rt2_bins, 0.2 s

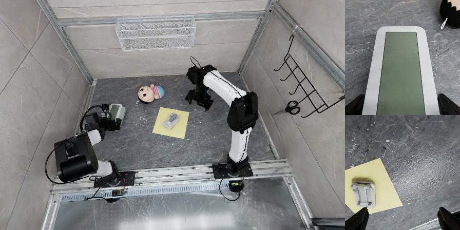R 331 -159 143, -2 -1 -100, -57 -82 2, 91. L 333 348 56, 76 -13 -64, -17 -99 0, 91. Camera -184 19 871, 54 -3 -84, -7 -100 0

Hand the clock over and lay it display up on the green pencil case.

0 128 128 128 128 128 128 1 128 128 129 128 128 128 1
